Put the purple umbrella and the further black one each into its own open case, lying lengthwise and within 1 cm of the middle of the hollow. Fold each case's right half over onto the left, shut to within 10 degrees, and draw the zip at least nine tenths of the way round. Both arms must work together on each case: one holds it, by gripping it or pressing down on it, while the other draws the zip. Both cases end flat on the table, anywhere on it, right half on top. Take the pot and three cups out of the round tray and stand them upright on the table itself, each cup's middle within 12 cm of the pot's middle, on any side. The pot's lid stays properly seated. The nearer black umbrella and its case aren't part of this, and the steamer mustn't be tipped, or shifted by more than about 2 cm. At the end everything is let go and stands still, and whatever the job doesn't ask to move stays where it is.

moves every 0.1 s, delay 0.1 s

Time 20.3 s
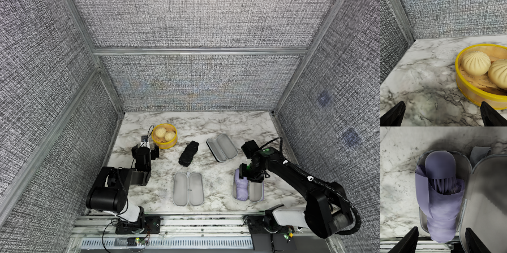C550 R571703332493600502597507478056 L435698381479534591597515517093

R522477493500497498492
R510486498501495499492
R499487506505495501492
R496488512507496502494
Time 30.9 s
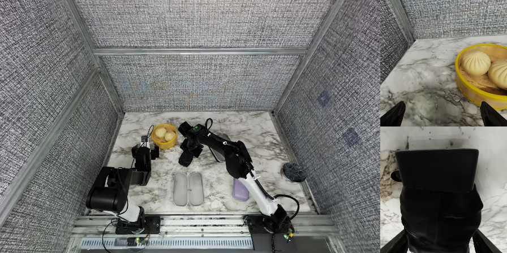C550 R498722380485599509585517451074 L435698381479535591597515517093

R498506501500500500495
R498506501500500500495
R499505500500500500492
R499503500500500500492
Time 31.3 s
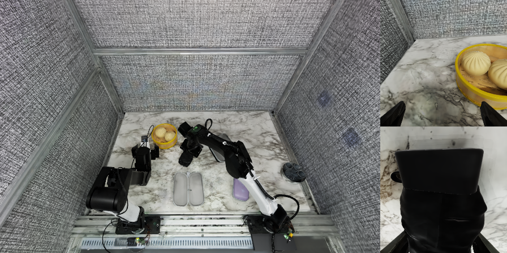C550 R497722380485598509585517451070 L435698381479535591597515517093

R499501500500500500492
R499500500500500500492
R500500501500500500492
R500500501500500500492
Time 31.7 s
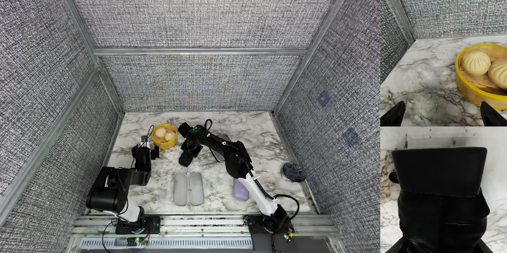C550 R497723380485598509585518451060 L435698381479535591597515517093

R500500500500500500492
R500500500500500500492
R500500500500500500495
R500500500500500500495
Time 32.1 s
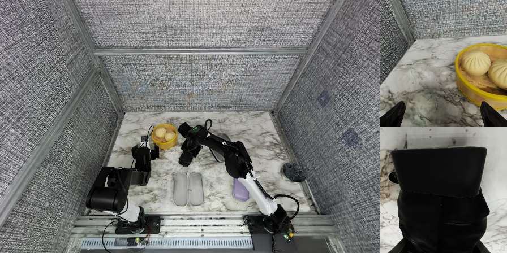C550 R497723380485598509585517451056 L435698381479535591597515517093

R500500500500500500506
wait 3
R500489500501500501500
R500478500502500502500
R500456500504500504500
R500434501506500506500
R507417502508497508500
R512404505510494510500
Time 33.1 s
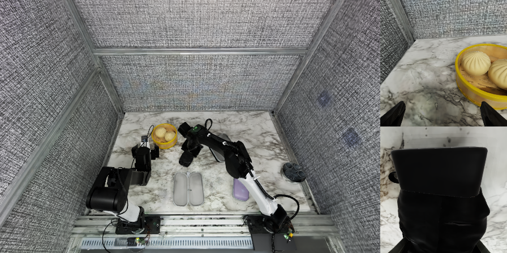C550 R498721379486599508586516451056 L435698381479535591597515517093

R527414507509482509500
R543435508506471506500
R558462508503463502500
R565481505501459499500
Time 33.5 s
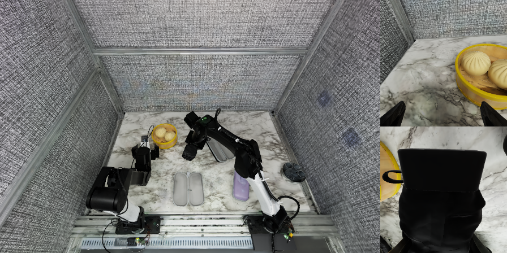C550 R505701381478597511591524465055 L435698381479535591597515517093

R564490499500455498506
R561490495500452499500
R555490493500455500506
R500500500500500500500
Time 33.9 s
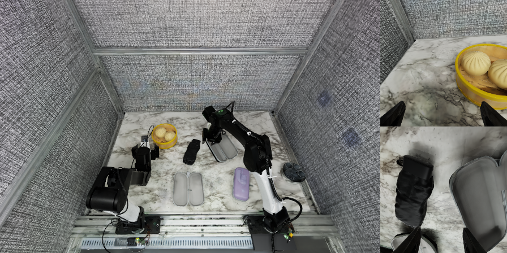C550 R526703385479598499598521500050 L435698381479535591597515517093

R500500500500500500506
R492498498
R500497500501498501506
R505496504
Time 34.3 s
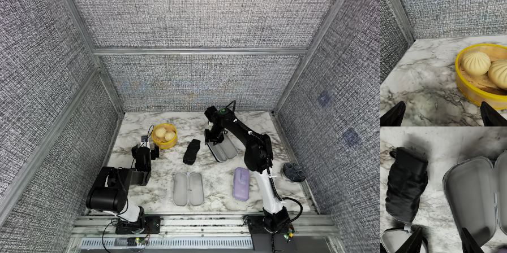C550 R527704384480598497598521504046 L435698381479535591597515517093

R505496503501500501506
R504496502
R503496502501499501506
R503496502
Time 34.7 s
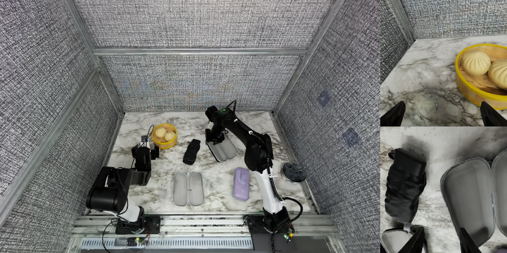C550 R528704385480598497598521504042 L435698381479535591597515517093

R502496501501499501506
R500496500
R499497499500500501506
R499497499
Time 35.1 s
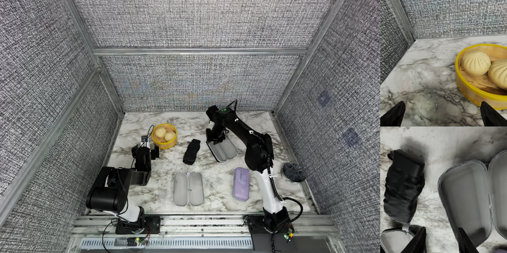C550 R529704385479598497598521504038 L435698381479535591597515517093

R499497499
R499497499
R500497500
R492488498501503499500
R485479497501506499500
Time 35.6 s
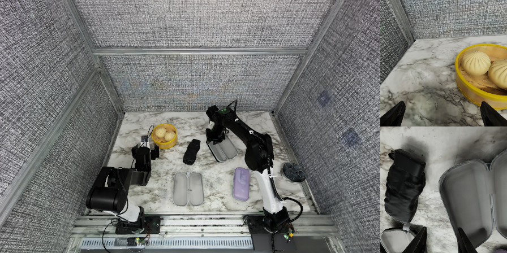C550 R528703385479598497598521504037 L435698381479535591597515517093

R471478497503517498523
R459485493504527497523
R453507488501532495529
R450519490501535494517
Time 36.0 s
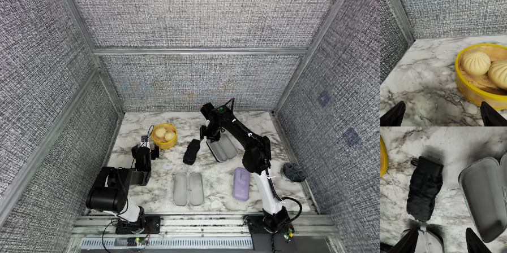C550 R519696383478598504597522492062 L435698381479535591597515517093

R459526500502529495509
R470534506502524495500
R487529507501516496500
R497518510502512497500
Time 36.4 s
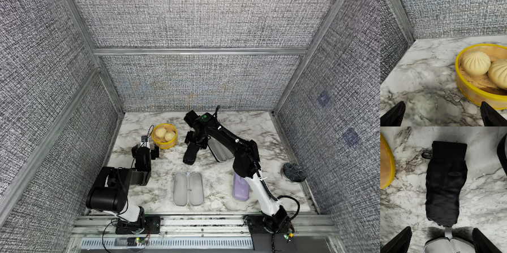C550 R504702379483598507594518471074 L435698381479535591597515517093

R501509510503507498500
R502508508502505497500
R502508506502503497500
R503508505502503497500
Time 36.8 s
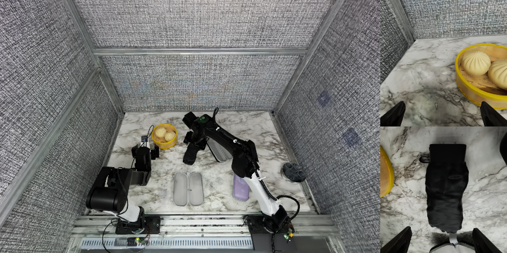C550 R503704380484598509592518466074 L435698381479535591597515517093

R502507505501502497500
R501508503
R501507501
R501502499
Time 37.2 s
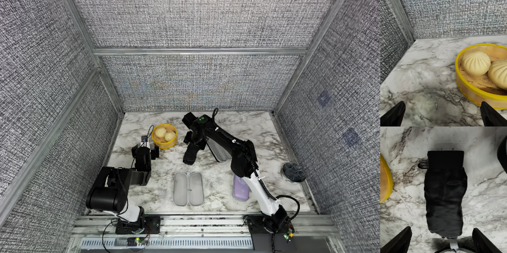C550 R504706382486598511592517464074 L435698381479535591597515517093

R501497499
R500497498
R500496499
R500496499
R500496500
R499496500
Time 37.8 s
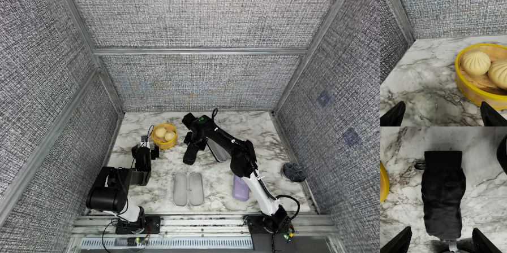C550 R504706382487599511592516464074 L435698381479535591597515517093

R499497500
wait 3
R499505501499500501500
R498511503498500502500
R497522504497500503500
R495532505496501504500
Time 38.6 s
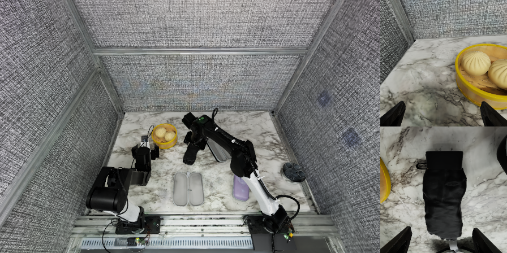C550 R504706382486598511592517464074 L435698381479535591597515517093

R496539505496501503500
R495539503497500502500
R494537502
R494534502
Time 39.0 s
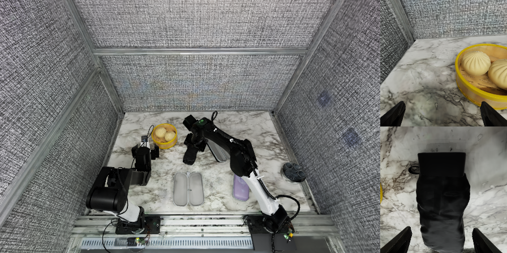C550 R503713383485598509591517463074 L435698381479535591597515517093

R494530502
R495527500
R496522499
R497518499
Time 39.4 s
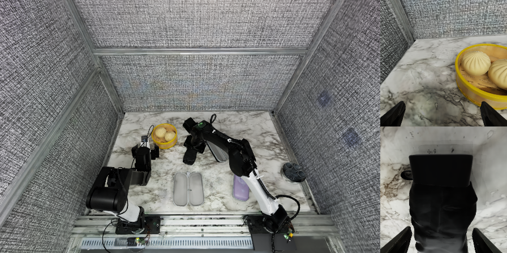C550 R503719384484598510591518463074 L435698381479535591597515517093

R498515499
R499515498
R499515497497500500495
R499515497497500500495
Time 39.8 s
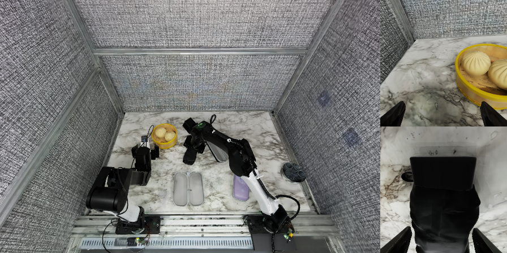C550 R502719384484598510591519463074 L435698381479535591597515517093

R500513497497500500492
R500509497498500500492
R500503499499500500492
R500499500500500500492
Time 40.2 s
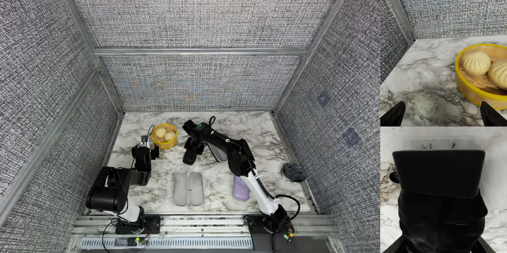C550 R502723383483598508591519463064 L435698381479535591597515517093

R501499499500500499492
R501499499500500499492
R501499499500500499492
R502499500500500499492
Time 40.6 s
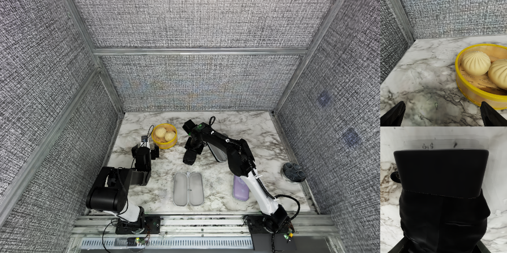C550 R502723383483598508591519463057 L435698381479535591597515517093

R501499500500500500495
R501499501500500500495
R500499500500500500506
hold
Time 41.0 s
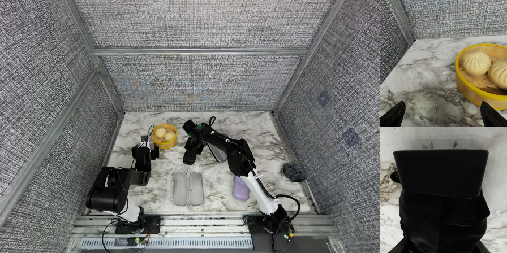C550 R502723383483598508591519463056 L435698381479535591597515517093

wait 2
R501489500501500501500
R501479500502500501500
R500459500504500503500
R500439500506500505500
R505422501508500507500
R506407505512499510500
R517415508511488510500
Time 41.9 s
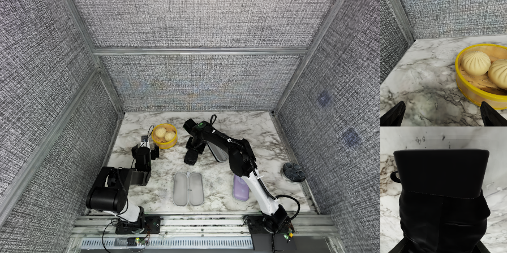C550 R504716381484599506591517462056 L435698381479535591597515517093

R530434508508477507500
R545460506504468504500
R553478502501463501500
R554483497500459501500
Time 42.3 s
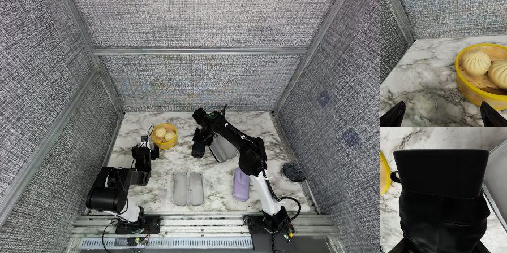C550 R515702384479598507595522479056 L435698381479535591597515517093

R552481494501456502500
R545483493502458504500
R540488493502462504500
R528493493503470505500
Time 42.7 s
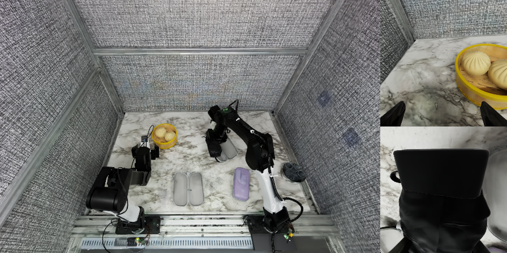C550 R534705385481598494598519511056 L435698381479535591597515517093

R517495494504478506500
R505490495504485506500
R496482500506490507500
R491476504507494508500
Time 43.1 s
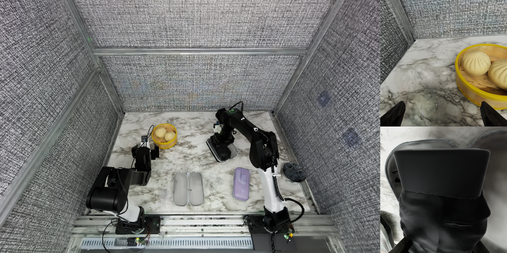C550 R543710382483598487594520528056 L435698381479535591597515517093

R491476503507496507500
R492476503506497507500
R492476503506498506500
R493479502505498505500
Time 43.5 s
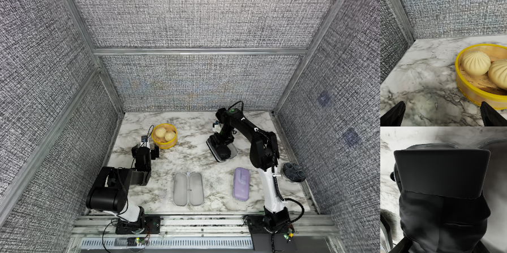C550 R542708383481598488593521531056 L435698381479535591597515517093

R495486501504499504500
R497495501
R498501500
R500505499
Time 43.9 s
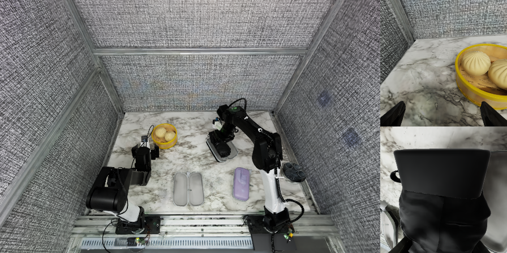C550 R541702384477597493591524534056 L435698381479535591597515517093

R501505499
R501504499
R500503499
R500503499
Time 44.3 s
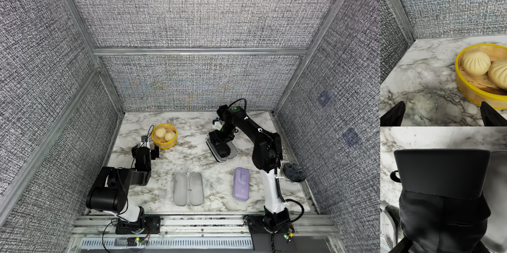C550 R540703384477597493591524534056 L435698381479535591597515517093

R500503499
R500503500
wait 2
R500508500
R500514500
R499526499
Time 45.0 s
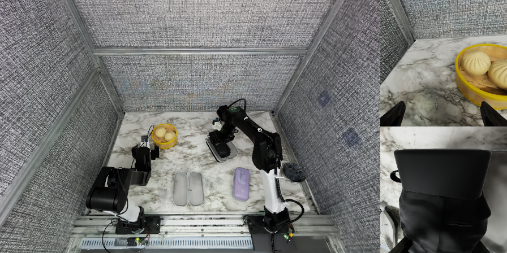C550 R540704383477597493591524534056 L435698381479535591597515517093

R499532500
R497532502501500498500
R495528505503501496500
R494526508504501494500
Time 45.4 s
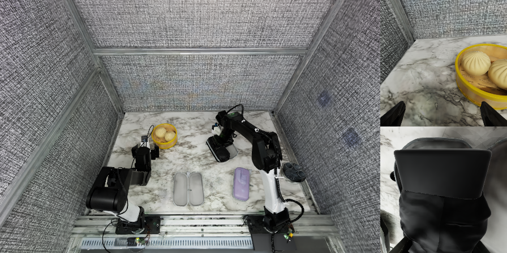C550 R540712381478597491591524534056 L435698381479535591597515517093

R495529506504501492500
R499528504502502491500
R502526503502502492500
R504518503501503494500
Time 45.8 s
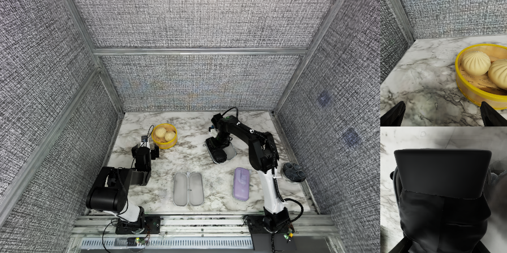C550 R537718382482598495591519536056 L435698381479535591597515517093

R505513503501502495500
R506511503500502496500
R506510502499502496500
R506510501499502496500
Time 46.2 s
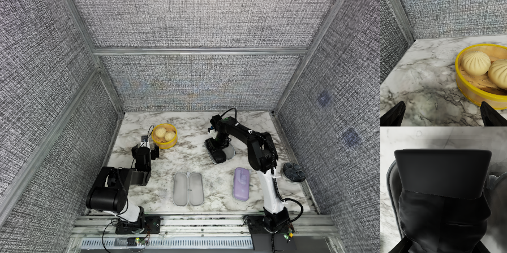C550 R537719382484599496592517536056 L435698381479535591597515517093

R505510501499502496500
R505509502500501497500
R504508501
R504507501
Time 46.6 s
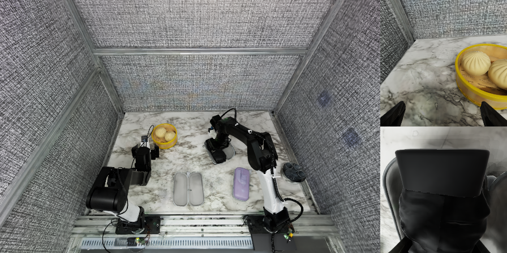C550 R537720382485599496593516534056 L435698381479535591597515517093

R504506500
R503506500
R503506500
R503506500
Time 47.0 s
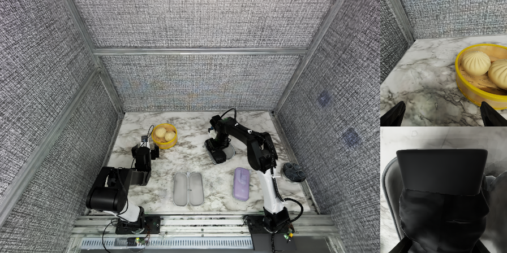C550 R537720382485599496593515535056 L435698381479535591597515517093

R502505499
R502505499
R502505499
R502505499
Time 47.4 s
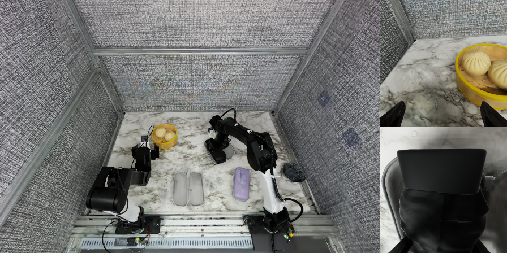C550 R537720383486599496593515535056 L435698381479535591597515517093

R501504499
R501500498
R502500498
R502499498
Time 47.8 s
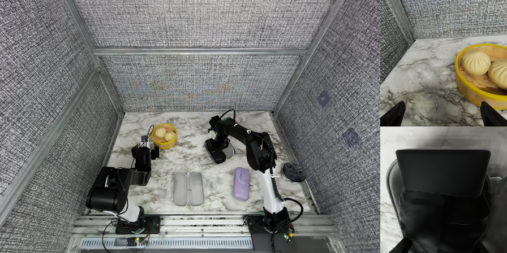C550 R537722383486599496593514535056 L435698381479535591597515517093

R502499498
R501499498
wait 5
R501499499499500500514
R501499499499500500508
hold
hold
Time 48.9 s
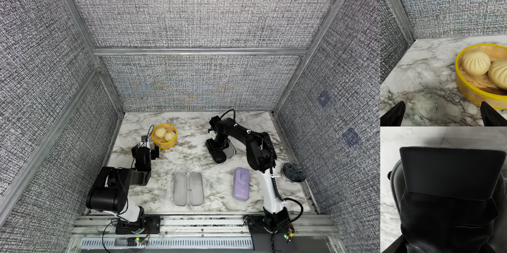C550 R537722383486599496593514535065 L435698381479535591597515517093

R500498500
hold
hold
R499491500
R498484501
